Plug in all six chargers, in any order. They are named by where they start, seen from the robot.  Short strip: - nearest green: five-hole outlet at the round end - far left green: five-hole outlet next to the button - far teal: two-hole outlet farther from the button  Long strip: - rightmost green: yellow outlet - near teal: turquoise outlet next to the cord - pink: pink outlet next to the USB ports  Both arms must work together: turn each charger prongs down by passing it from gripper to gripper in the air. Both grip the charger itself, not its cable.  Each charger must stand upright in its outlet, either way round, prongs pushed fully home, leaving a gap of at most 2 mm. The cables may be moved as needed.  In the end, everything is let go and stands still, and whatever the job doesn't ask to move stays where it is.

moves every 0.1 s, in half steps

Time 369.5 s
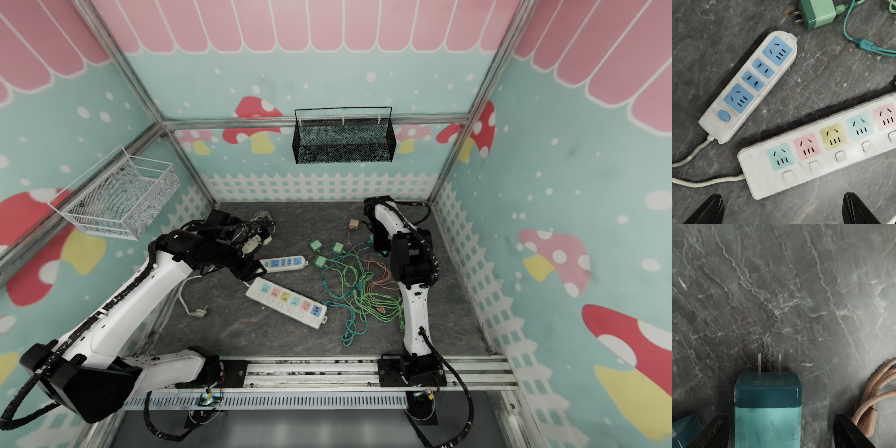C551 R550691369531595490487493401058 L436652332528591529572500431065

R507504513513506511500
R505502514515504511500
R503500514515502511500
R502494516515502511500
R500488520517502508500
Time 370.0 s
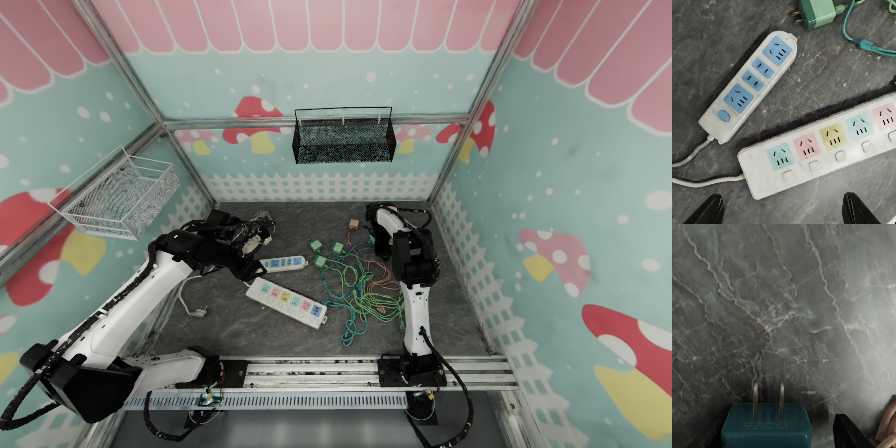C551 R552698368530595489486493401058 L437652331528591529572500431065

R500482520517500508500
R500484518515500509500
R502488518513500509500
R504494518513500509500
R504494516511500507500
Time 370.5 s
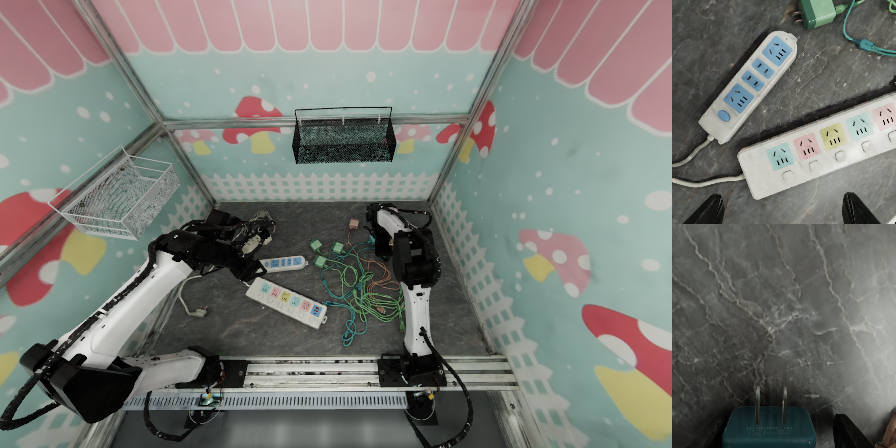C551 R552698368529595491486495401058 L437652331528591529572500431065

R504494516509500507500
R504494516509500507500
R504494516509500507500
R504494516509500507500
R504494516509500507500
R504494516509500507500
R504494516509502507500
R504494516509502507500
R504490522513502511500
R505486528515502515500
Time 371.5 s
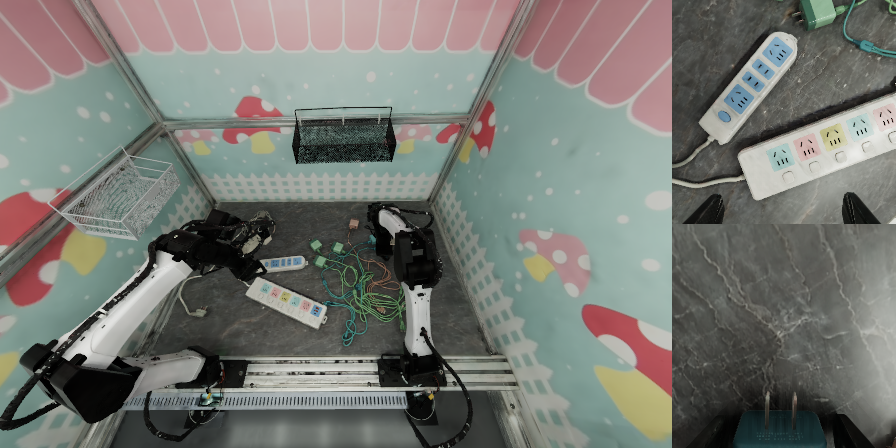C551 R553699370527596493485497401058 L437652332529591529572500431065

R500486520513500513460
R495486515509498509460
R490486503504498504461 L518500516508508499500
R490488497500498502460 L538500535516518496500
R489488495500498502460 L574498559529534493500
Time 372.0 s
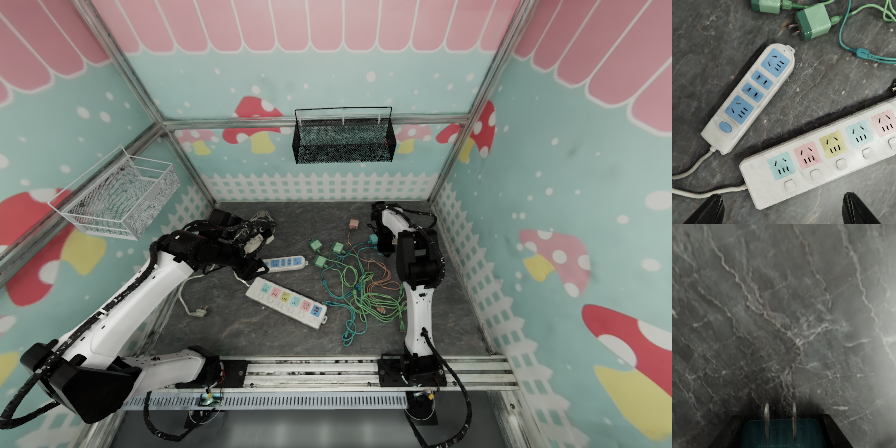C551 R554699372525597496484500401041 L440651334531589533569503427065

R493488495498498500490 L602500578539546492500
R485466493 L629500586549556489500
R477442494496498498490 L643494586555560487500
R444430501505490528490 L652488578561562484500
R415428512516484559490 L659488567563562484500
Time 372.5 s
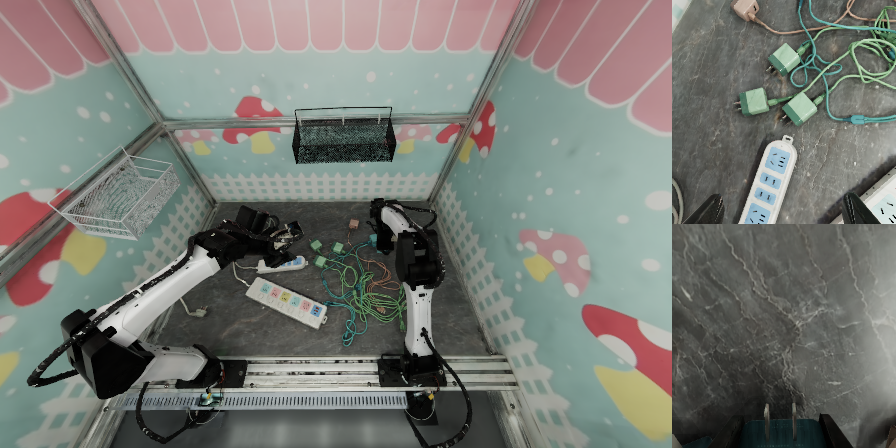C551 R551695372520598497486499401041 L464649347549575544541525412065

R395440510529472588490 L664490554563562484500
R385440515542462604490 L665494546563560484500
R389428519557452609490 L665506540559552484500
R390416529571446610490 L663516538557548482500
R394396524582442602490 L643540544543532484505
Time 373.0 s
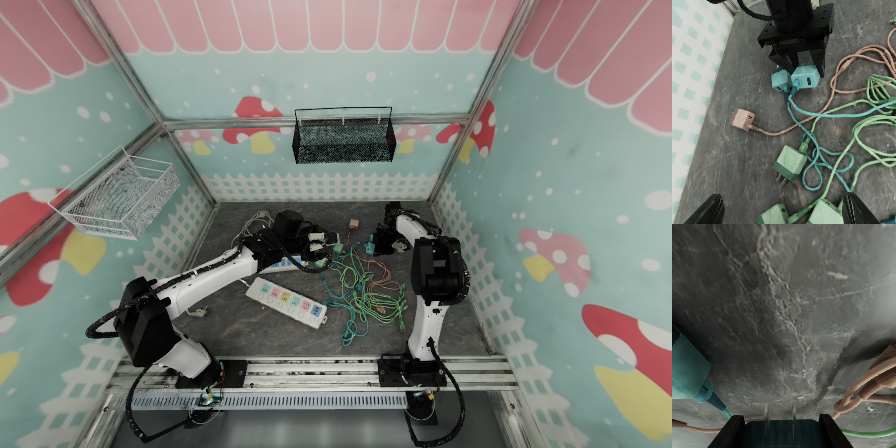C551 R536690368463592513500514401041 L495653353569556545512552416065

R399376516592438598490 L624556552529520487505
R417372510588446580490 L591546549519510488500
R433374509581452566490 L569530544515504488500
R453396515563466546490 L539504530513502489500
R465418515545476530490 L524492522511500491500
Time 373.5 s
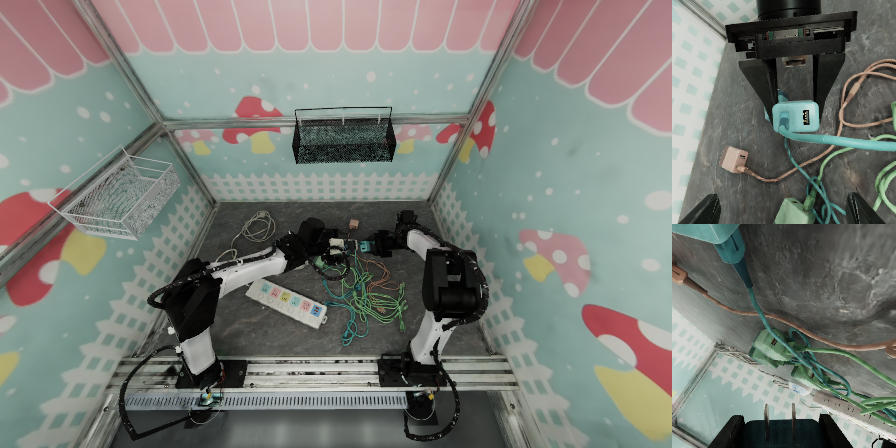C551 R527680367428563528509549413041 L509663359574551544508558419069

R475434514532484519490 L514492517509500493500
R479442510526488516490 L511496513506500495500
R481448508521490512490 L509502511
R482450506519490512490 L507504511
R486456505517492510490 L505508508
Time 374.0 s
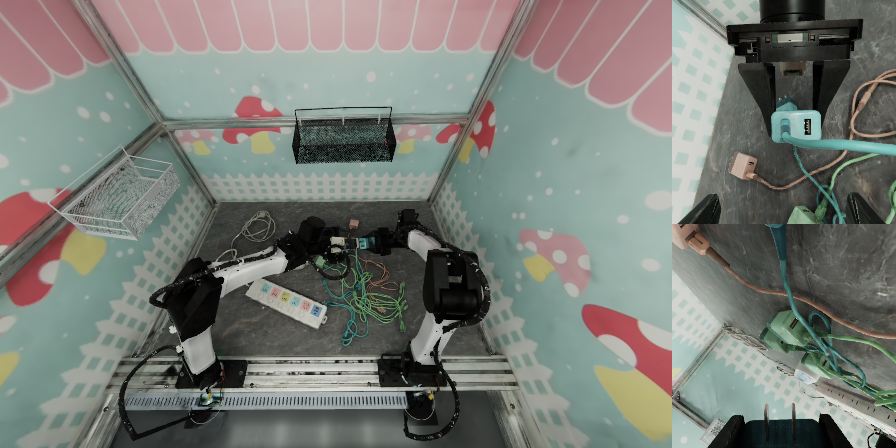C551 R525675368423557530510556418041 L511662360575548545509560421069

R490468505511494507490 L503508506
R494484505506496503490 L500502504
R498494502
R500496504
R500498504
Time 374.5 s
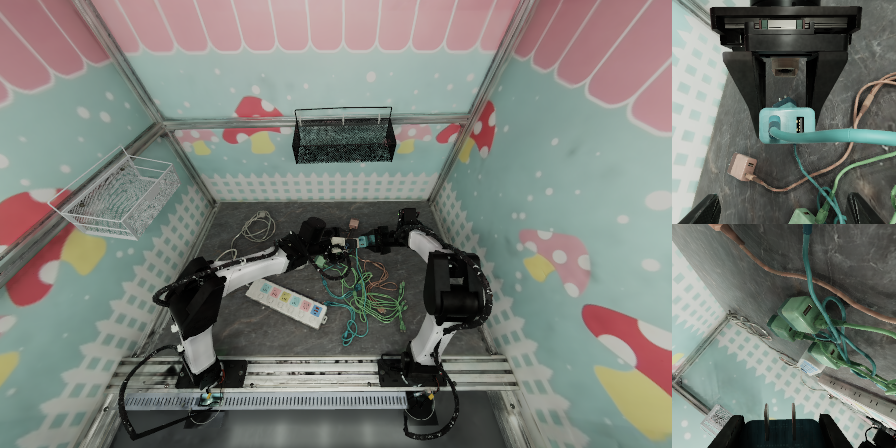C551 R524672368421554530510560420041 L511662361575548545509560421069

R500498504
R502498504
R502498504
R500500504
hold
hold
R502504500
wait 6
L513510507
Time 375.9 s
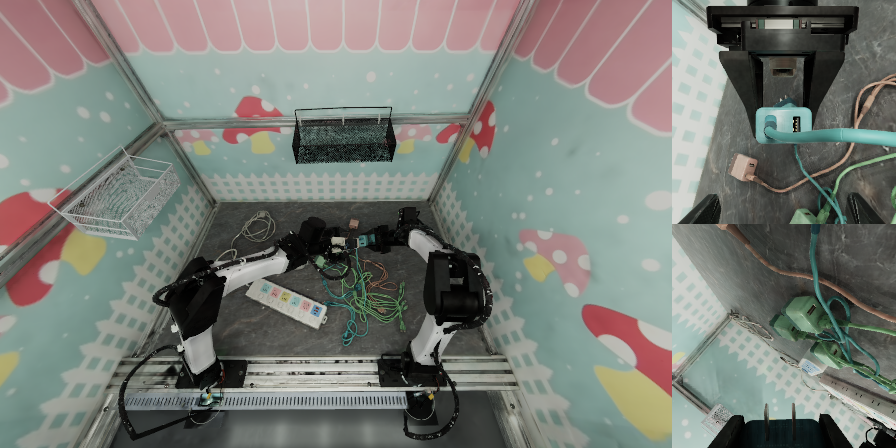C551 R524672369421553530510560421041 L511662361575548545509560421069

L528518515500498500500
L541526524
L542530522
L535520513
L531506507
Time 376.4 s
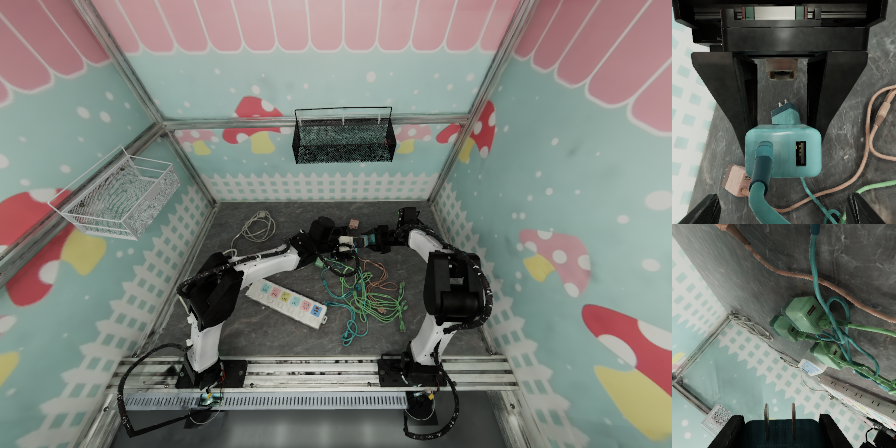C551 R524672369421554531510560421041 L518667365575549545508561421069

L528498503
L530498503502498496500
L526506499
L520512500
L518506500
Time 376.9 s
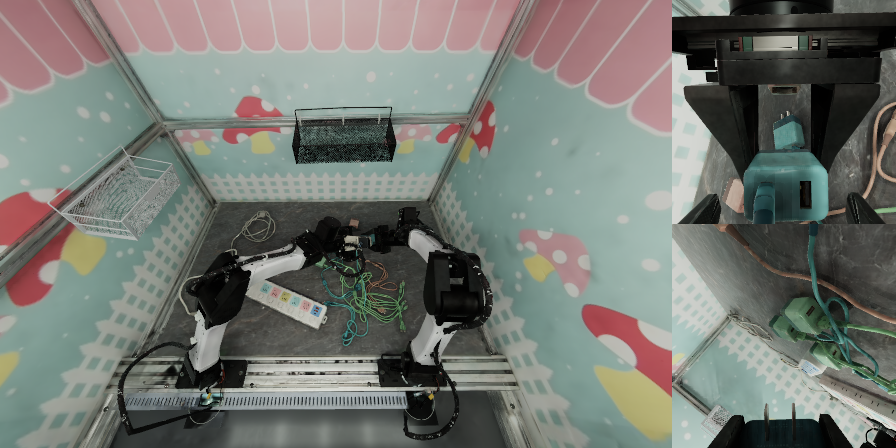C551 R524672369421554530510560421041 L522667366575547546509562422069

L518500502
L522498500
L518502498
L512508495
L504512496494496503500
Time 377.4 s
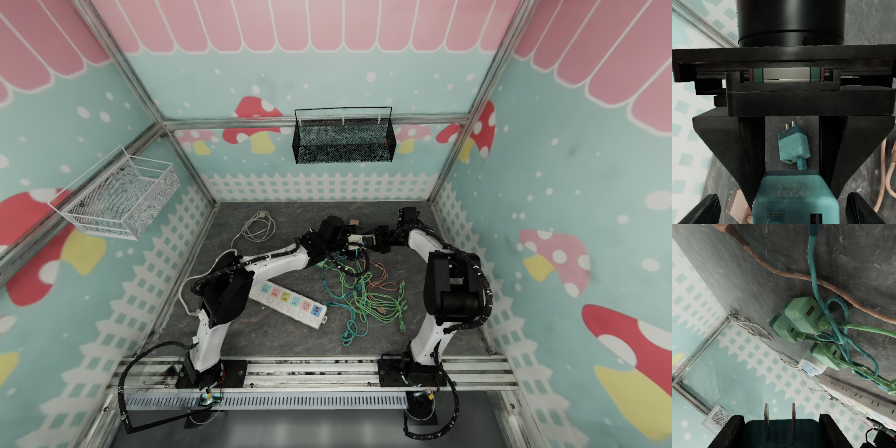C551 R524672369421554530510560421041 L525665367576545546510563423069

L502512496494496503500
L502512496494496503500
L501514494494498503500
L501512494
L500508496
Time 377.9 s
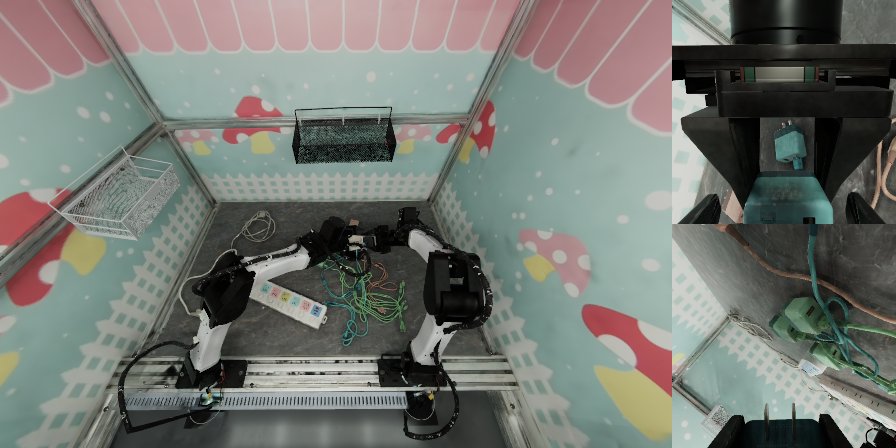C551 R524672369421554530510560421041 L526666366575547546510561422069

L498504500
hold
hold
hold
L500498502500500500460
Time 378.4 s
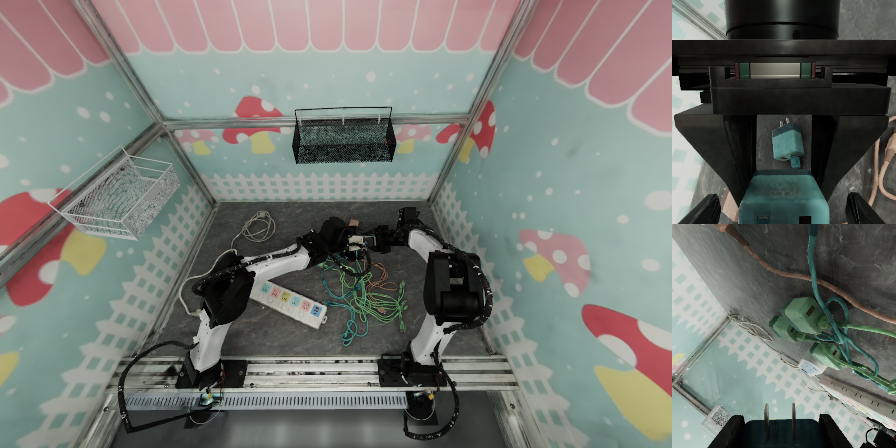C551 R524672369421554530510560421041 L525667366575548546510561421059

L500500502500500500460
L500500500500500500460
L498498502502498498461
L498498504502498500461
L498498502502498500461
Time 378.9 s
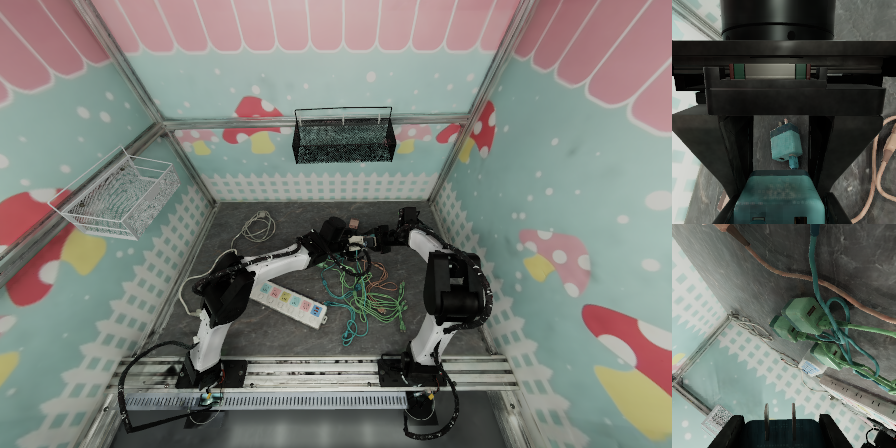C551 R524672369421554531510560421041 L526667366575548546509560421040

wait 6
R500502500498500500518
R500502500498500500518
R500502500498500500516
L502498496
L503500494
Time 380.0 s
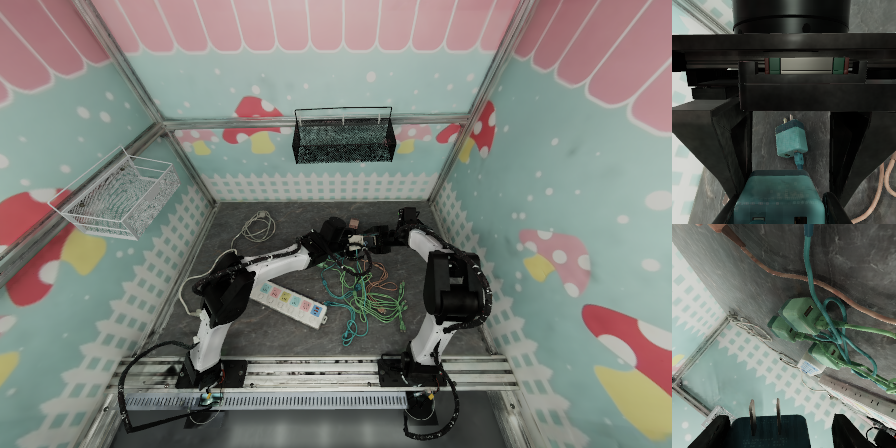C551 R524672369421554530510559420057 L525667367574548548511562422040

L503500494
L503498494
L503498494
R523486494 L503498494
R547474489 L502498496
R564456478511486487500 L502498496
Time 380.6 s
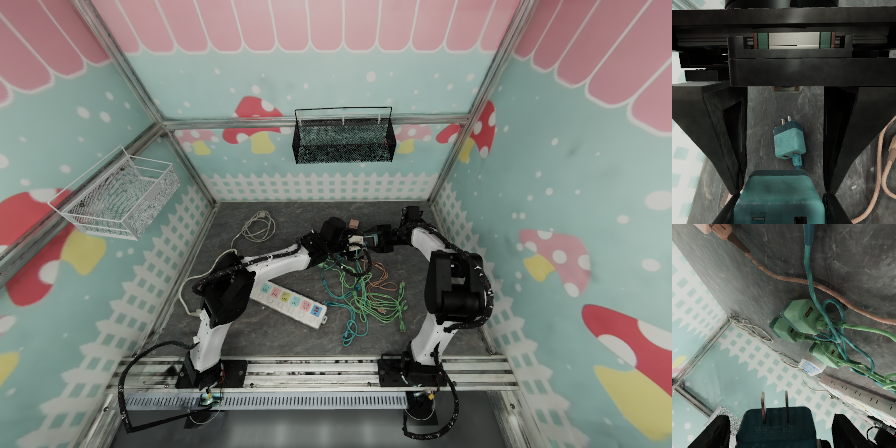C551 R529670369422555531510559420057 L525667366574548547511561422040

R567442465522470478500
R506460463540438460500 L488492477486492501490
R454494464551414443500 L476484456474480503490
R424528465545412443500 L446470419456462506490
R429542469537422448500 L423444393446448507490
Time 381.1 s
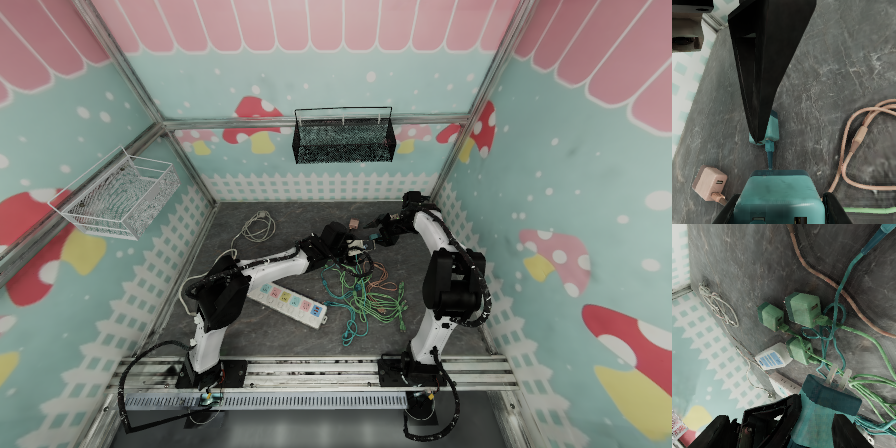C551 R526663368428566519551570451057 L522669358569556545516549414040

R451538477534434456500 L394432386447436509490
R463530488534442458500 L375442392447430511490
R459522492536442462500 L346470409449426517490
R451522491535440464500 L328494422452426521490
R447524489535440464500 L313506438458428520490
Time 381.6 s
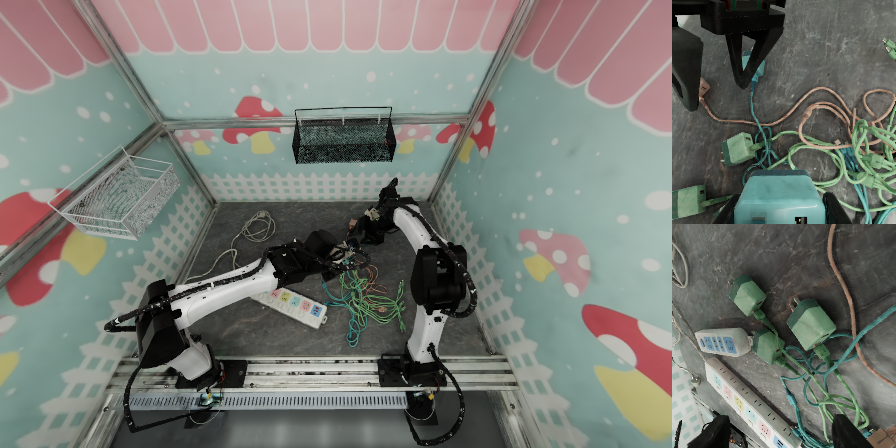C551 R515666367438578510577563491057 L502656338552571548546524415040

R451526493535440464500 L306508449462430520490
R451524491535440464500 L303508459468434517490
R451522491533440467500 L302510471471438515490
R451520491533440469500 L299518478473440511490
R453522491533440469500 L303524477473444509490
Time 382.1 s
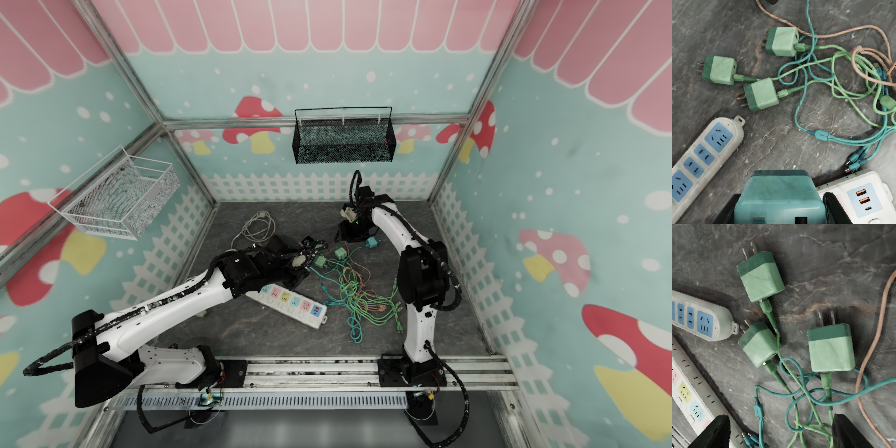C551 R503669366450586506583545533057 L468656331532582548574511434040

R453522489533438469500 L312538470472446505490
R450522487533438469500 L323550459470450503490
R448522485533438469500 L353578460472458501490
R450522485533438469500 L382598465474464501490
R454528486531442469500 L428598481480478502490
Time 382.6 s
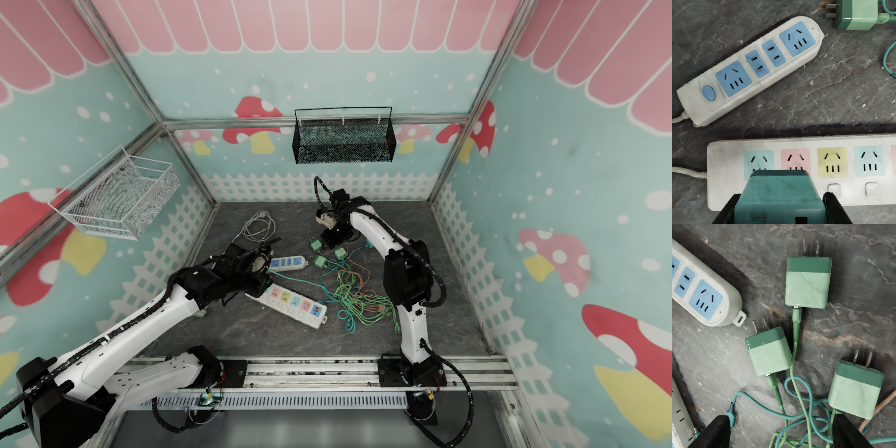C551 R490672363462592507567522571057 L438670326519588543591501458040

R459534488529444471500 L464582498490490503490
R461538490528448473500 L487544511
R457540494528448475500 L489526515
R472538501523464484500 L487516513
R486536505517478490500 L483516508
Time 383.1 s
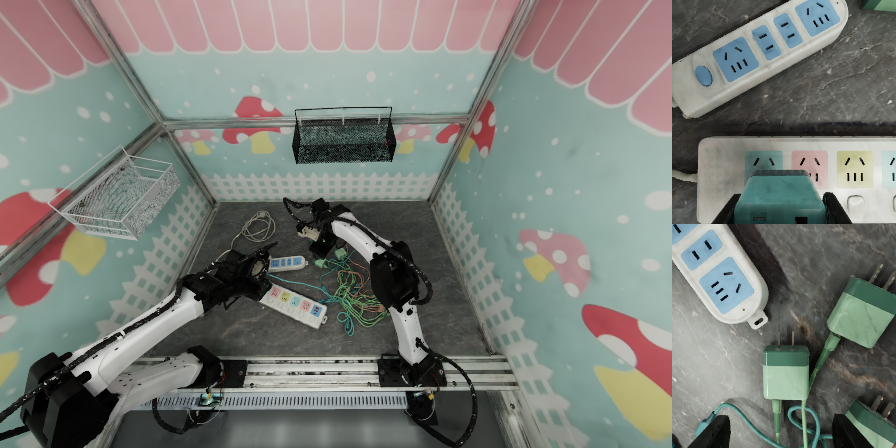C551 R482679360471595509544505590057 L436677327520588543592498461040

R501536508512490495500 L482518502497500506490
R506544503507496493500 L480518498495500507490
R508532503506498495500 L482516496495500509490
R507520505 L483514496495500509490
R504512504 L483514494495500509490
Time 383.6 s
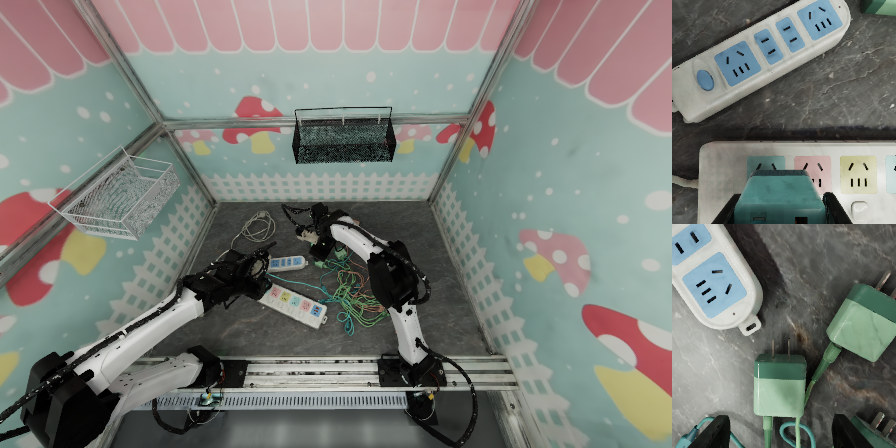C551 R481683361472595511542501591057 L436677328521588544592498461040

R506512501 L483514494493498509490
R508512499 L481514494493498509490
R508512497 L483512494493498509490
R508510497 L485508491495500507490
R506504497 L491506493497500506490
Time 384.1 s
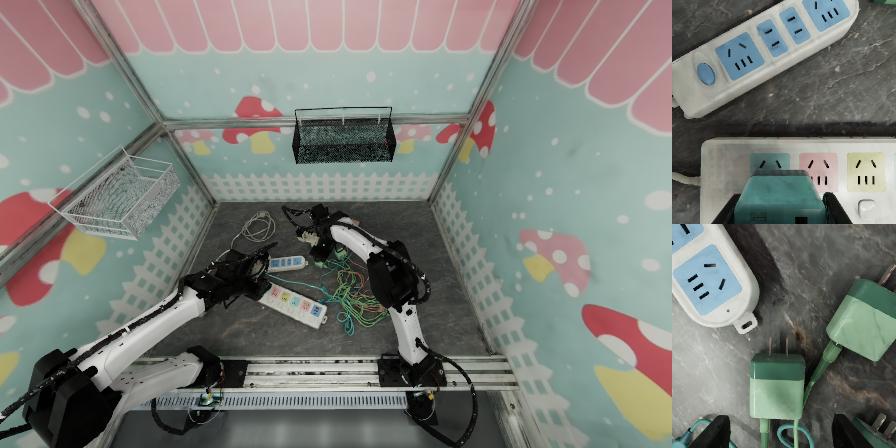C551 R482685361473596512541500591057 L435679327519589541592499461040

L493502495
L496500496
R498494500
R498494500
R498494500
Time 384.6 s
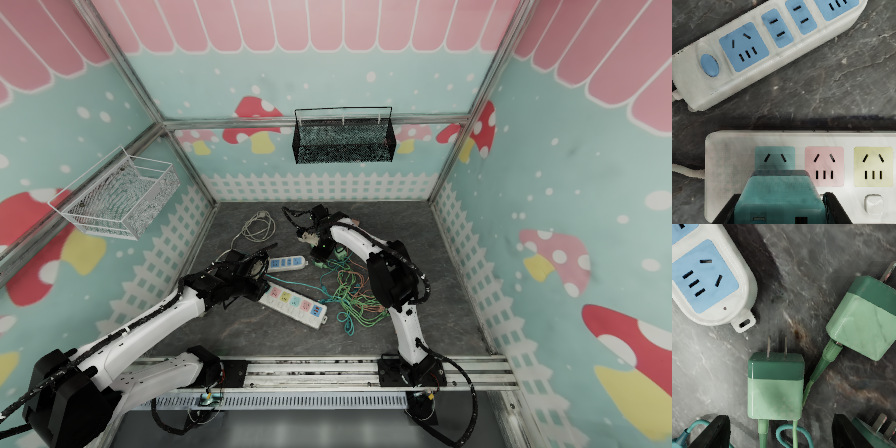C551 R482686361474596512541500591057 L434680327517590541592500461040

R500494500 L502496502
R500494500 L500496502
R500494500 L500498502
R500494500 L502498502
R500494500 L502498502
R500494500
R500494500 L500498502
R500494500 L502498502
R500494500 L502498502
R500494500
R500496500
R500496500
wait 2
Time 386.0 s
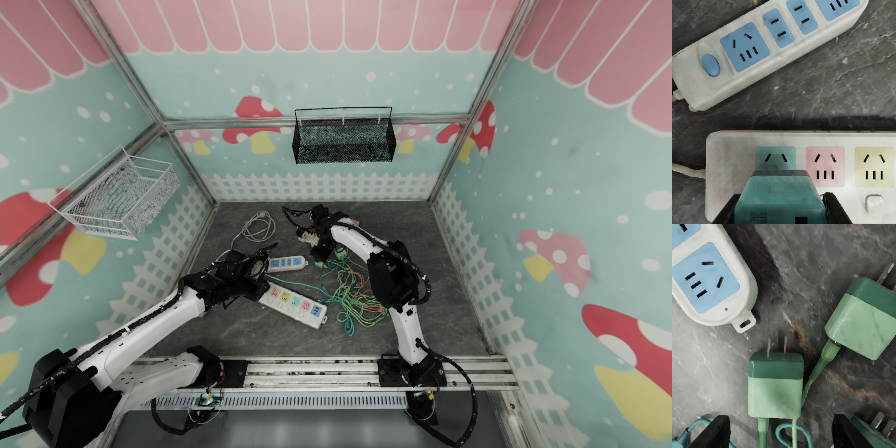C551 R482685361473596512541500591057 L434680327517590541592500461040

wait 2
L498500502500502498490
L494504503
L494506501
L494508501
L496510498
L498512496
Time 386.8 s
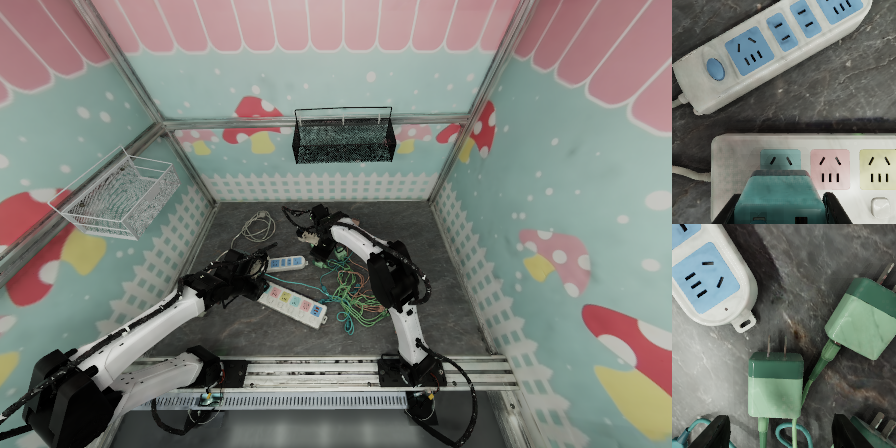C551 R482685361473596512541500591057 L433680328517589542592501461040

L498510496
L499510494
L499510494
L499510494
L498506496
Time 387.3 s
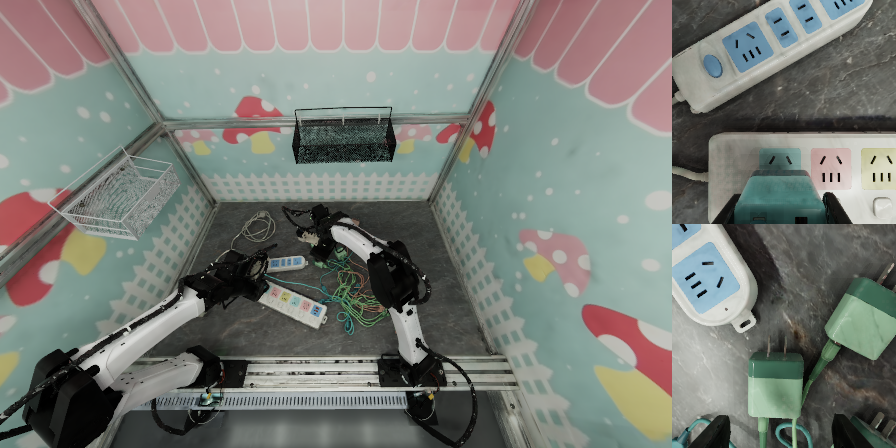C551 R482685361473596512541500591057 L433681327517590541592501461040

hold
hold
hold
hold
L500506500
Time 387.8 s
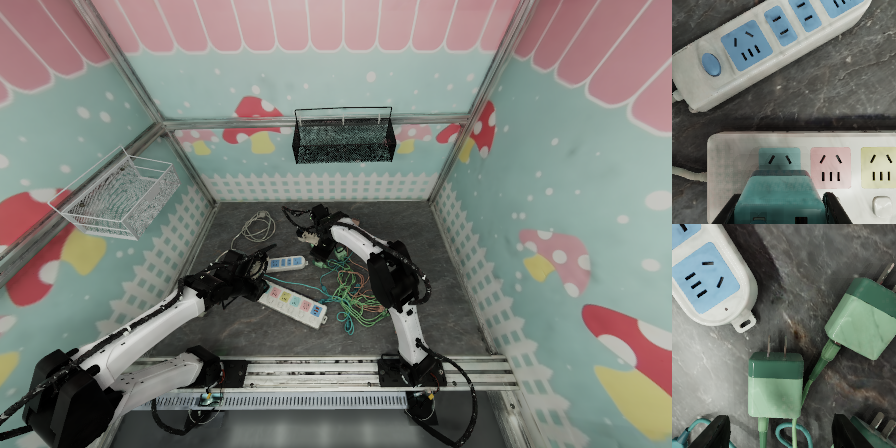C551 R482685361473596512541500591057 L433681327518590541592500460040

L500510500
L500512500
L500510500
L500508502
L500508502
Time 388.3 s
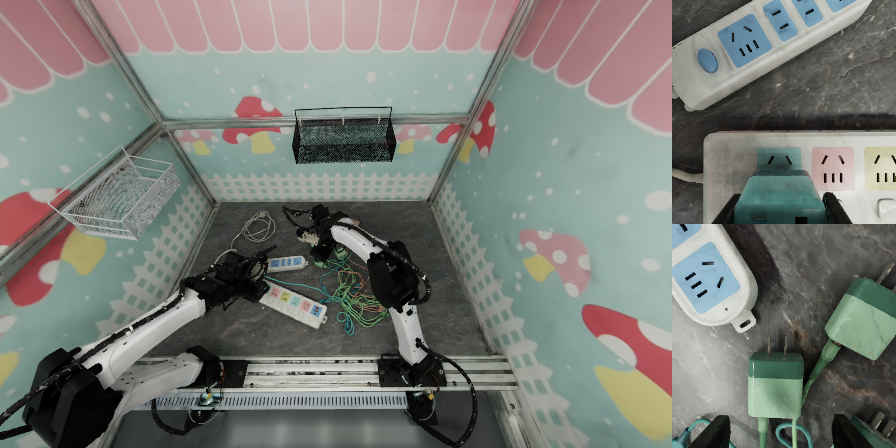C551 R482685361473596512541500591057 L433683327518590541592500460040

L500506502
L500506502
L500504502
L500504500
L500504500
L498504500
L500504500
L500504500
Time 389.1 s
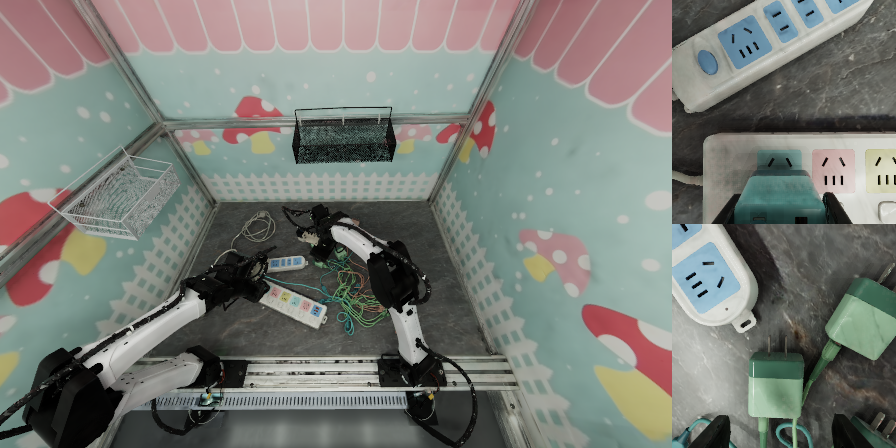C551 R482685361473596512541500591057 L433683327518589541592500460040

L500504500
hold
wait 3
R490512499500506500500 L498508498498500500490
R482524498500512500500 L498516498496500500490
R478542502500512500500 L495522494
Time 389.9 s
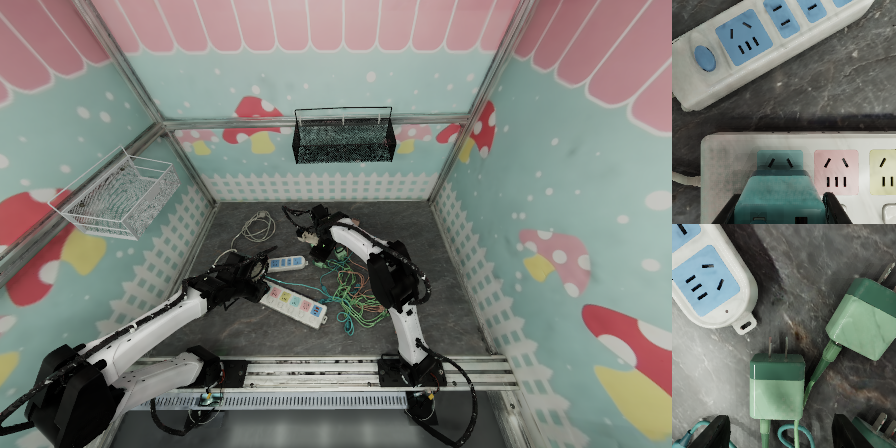C551 R482685360473596512543500590057 L433684327518590540592500460040

R475558507500508498500 L495524490494500501490
R479566512500506498500 L492526485492500503490
R483574514500506496500 L490534479488500505490
R487576511500504496500 L485540473485500508490
R487570507500504496500 L483548466483500508490
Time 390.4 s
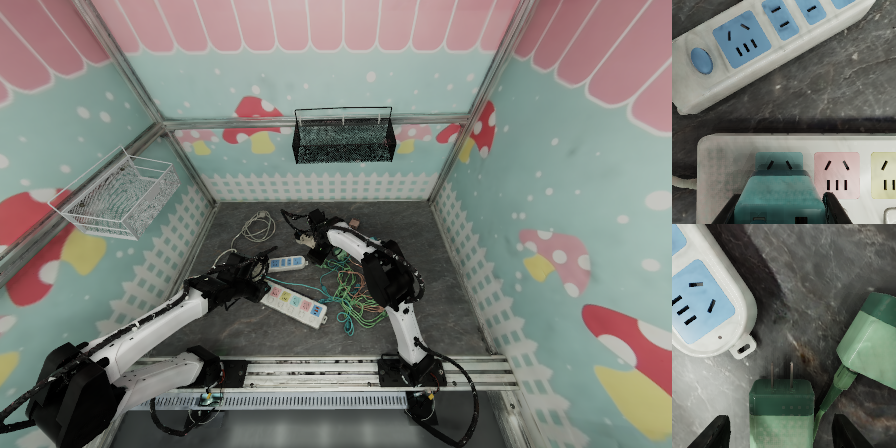C551 R479691361472595513545501589057 L433685328518589541592499460040

R489556507 L480556458477500510490
R491546507 L475562450473500513490
R494540505499504494500 L474560444471500513490
R496540502497504494500 L472566438469500515490
R498540502497502494500 L472568436469500515490
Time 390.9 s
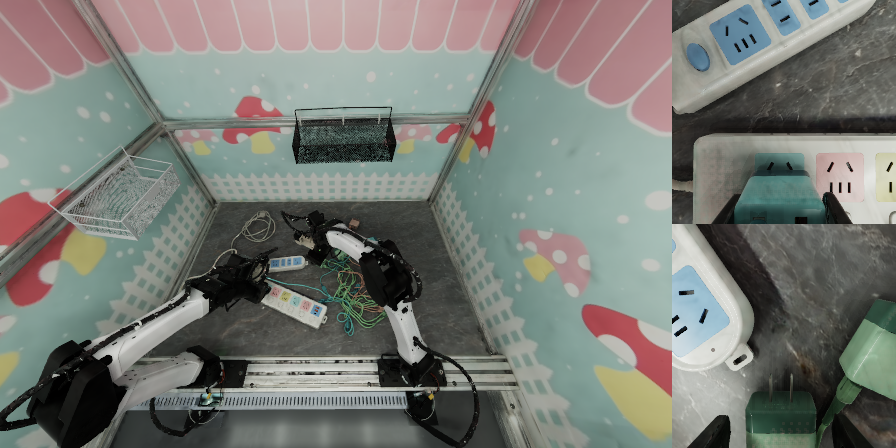C551 R478693362472595514545500589057 L433686327518590541592499460040

R498540502497502494500 L470568437467500515490
R498532502 L472566436469500513490
R498516502 L472564436469500513490
R498502502 L477550450475500512490
R498498504 L482538462479500510490
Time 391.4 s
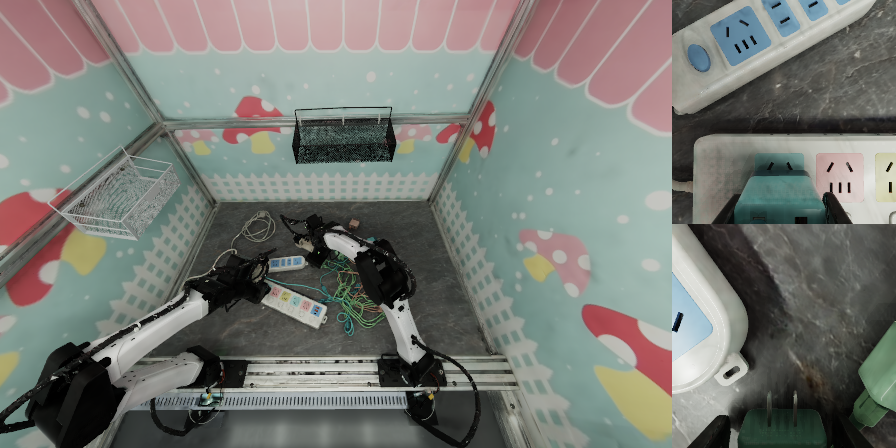C551 R477698362474596513546500589057 L433686327519589541592499460040

L485530469483500508490
L488524475487500507490
L488524477487500507490
L490522481486500505490
L492516485488500505490
L493512489490500505490
L495508490492500505490
L495504494494500503490
L498500498496500502490
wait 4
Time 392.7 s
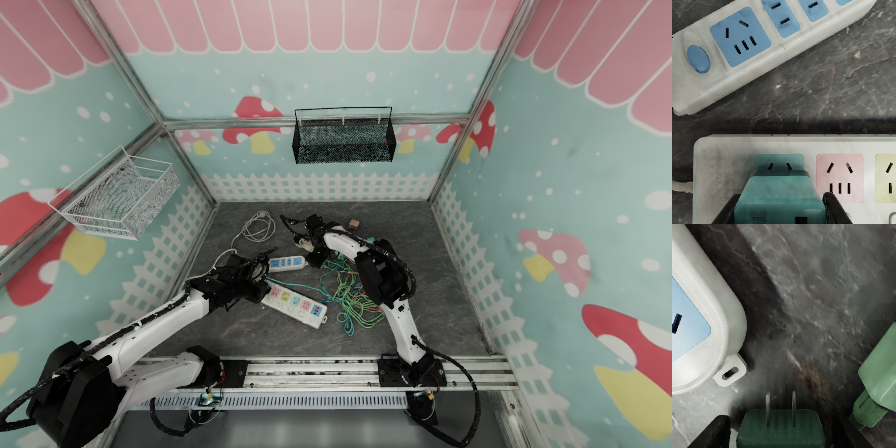C551 R477698362474596513546500589057 L433686328519589541592499460040

hold
hold
hold
hold
hold
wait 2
